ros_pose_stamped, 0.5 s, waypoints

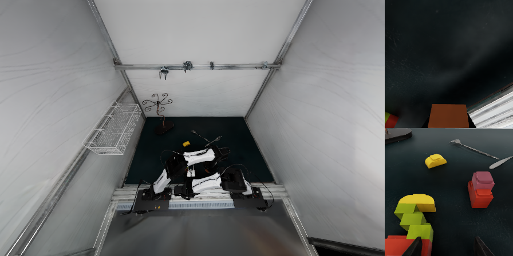R 149 67 68, 91 0 -42, 0 -100 0, 55. L 143 -60 67, -8 7 -99, -73 -68 1, 31. Camera -133 65 886, 64 -1 -77, -2 -100 0
right_pose: {position: {x: 0.1488, y: 0.0667, z: 0.0681}, orientation: {x: -0.844, y: 0.002, z: -0.536, w: 0.001}}
right_gripper: {position: 0.0552}
left_pose: {position: {x: 0.1431, y: -0.0597, z: 0.0675}, orientation: {x: -0.916, y: 0.398, z: 0.053, w: 0.017}}
left_gripper: {position: 0.0308}

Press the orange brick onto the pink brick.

right_pose: {position: {x: 0.1488, y: 0.0667, z: 0.0681}, orientation: {x: -0.844, y: 0.002, z: -0.537, w: 0.001}}
right_gripper: {position: 0.0562}
left_pose: {position: {x: 0.2079, y: -0.0307, z: 0.1071}, orientation: {x: -0.974, y: 0.217, z: 0.063, w: 0.009}}
left_gripper: {position: 0.0000}
